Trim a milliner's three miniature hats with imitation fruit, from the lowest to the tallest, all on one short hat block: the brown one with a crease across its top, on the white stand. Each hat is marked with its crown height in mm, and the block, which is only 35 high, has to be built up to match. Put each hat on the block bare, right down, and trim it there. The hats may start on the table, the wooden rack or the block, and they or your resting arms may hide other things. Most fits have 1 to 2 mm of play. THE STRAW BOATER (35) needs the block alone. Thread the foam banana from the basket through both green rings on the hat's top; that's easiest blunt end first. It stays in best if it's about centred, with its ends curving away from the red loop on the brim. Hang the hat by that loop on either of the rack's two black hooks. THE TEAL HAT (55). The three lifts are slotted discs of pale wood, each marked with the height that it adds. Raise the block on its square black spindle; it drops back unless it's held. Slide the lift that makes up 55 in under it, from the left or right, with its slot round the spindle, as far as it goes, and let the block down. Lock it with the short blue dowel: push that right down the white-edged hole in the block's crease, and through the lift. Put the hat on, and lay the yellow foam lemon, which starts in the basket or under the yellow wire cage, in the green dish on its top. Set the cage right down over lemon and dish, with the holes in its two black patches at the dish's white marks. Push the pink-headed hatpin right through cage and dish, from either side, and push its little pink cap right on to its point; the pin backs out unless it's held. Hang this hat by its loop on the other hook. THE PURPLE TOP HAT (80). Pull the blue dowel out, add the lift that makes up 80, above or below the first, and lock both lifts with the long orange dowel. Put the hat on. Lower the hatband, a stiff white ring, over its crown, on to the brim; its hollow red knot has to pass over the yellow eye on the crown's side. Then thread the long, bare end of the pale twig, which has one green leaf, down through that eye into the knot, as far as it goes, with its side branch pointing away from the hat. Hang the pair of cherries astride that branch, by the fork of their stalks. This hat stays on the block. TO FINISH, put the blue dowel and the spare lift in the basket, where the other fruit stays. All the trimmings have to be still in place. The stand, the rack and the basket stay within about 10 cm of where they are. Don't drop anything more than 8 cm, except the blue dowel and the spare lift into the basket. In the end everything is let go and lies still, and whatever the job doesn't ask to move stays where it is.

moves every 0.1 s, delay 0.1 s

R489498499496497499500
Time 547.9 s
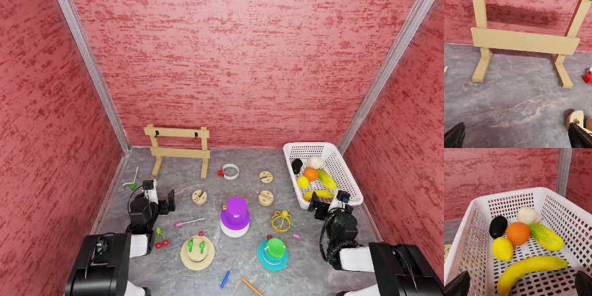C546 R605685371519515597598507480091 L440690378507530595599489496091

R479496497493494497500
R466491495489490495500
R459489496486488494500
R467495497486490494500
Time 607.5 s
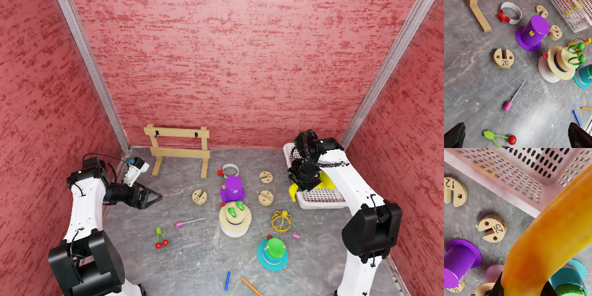C546 R572676373495599511558512419023 L442665359566565538573459445091

R471489477503494499490
R477489482503495499490
R478488483504495500490
R477490483504494500490
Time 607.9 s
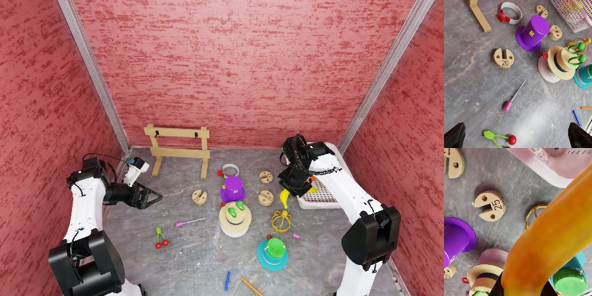C546 R562675367494599510564511424023 L442665359566565538573459445091

R472493479504492500490
R476492485505493500490
R476491486505494501490
R475491486505494501490
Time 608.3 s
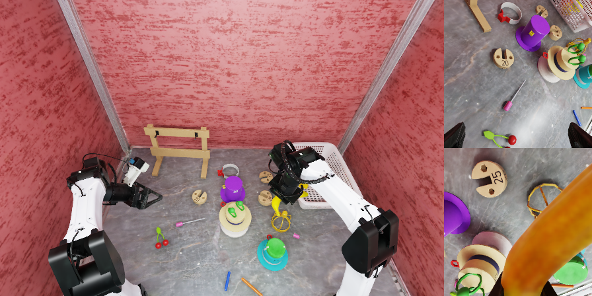C546 R553676360494599508571510430023 L442665359566565538573459445091

R470492482505492501490
R476492486505493501490
R477492486505494501490
R476492486505494502490
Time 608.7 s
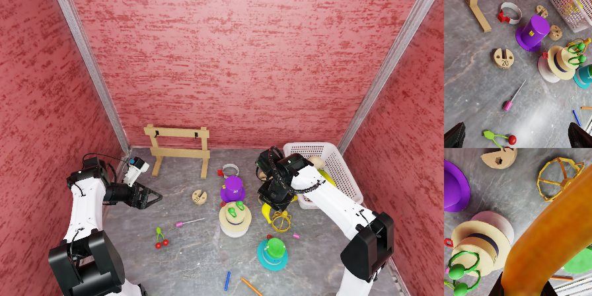C546 R543676353492599508577511438023 L442665359566565538573459445091

R470492482505492502490
R476492486505494502490
R476492487504494502490
R474493486504494502490
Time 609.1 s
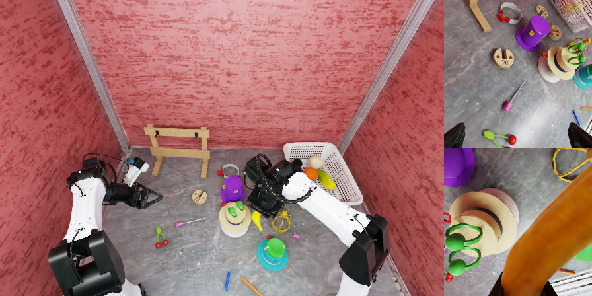C546 R533677347491599507583512445023 L442665359566565538573459445091

R468494483504492502490
R473494487504493502490
R472494490504494502490
R469496491503494502490
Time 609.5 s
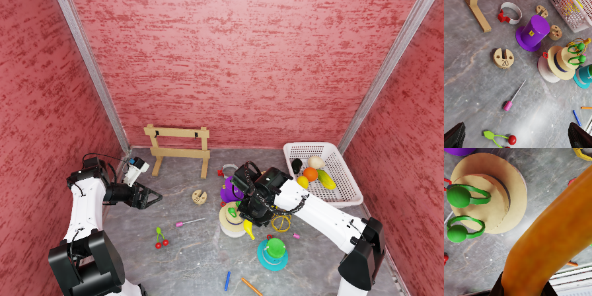C546 R525676340489599507588512454023 L442665359566565538573459445091

R463497488503492502490
R471498489503493501490
R472498489503493501490
R471497489503493501490
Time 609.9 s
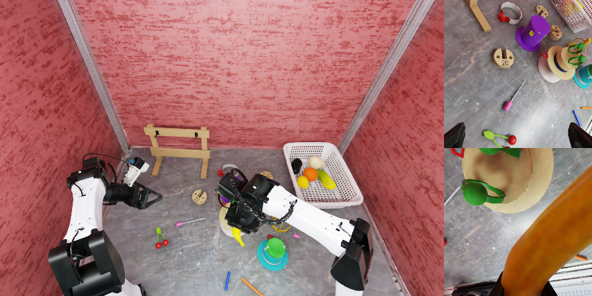C546 R515677334488599506592513462023 L442665359566565538573459445091

R464497485502492502490
R472498488502493501490
R474499487502494501490
R472498486501493501490
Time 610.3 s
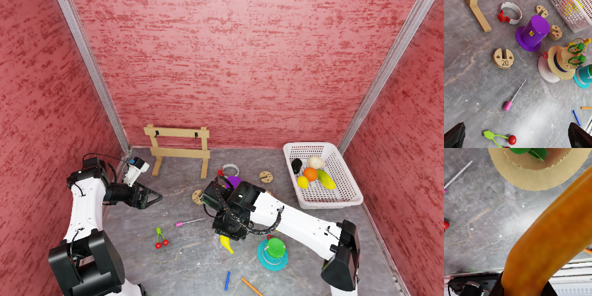C546 R505678329486599505595515471023 L442665359566565538573459445091

R464498483501491501490
R472499486501493501490
R474505488501493499490
R474509489500492499490
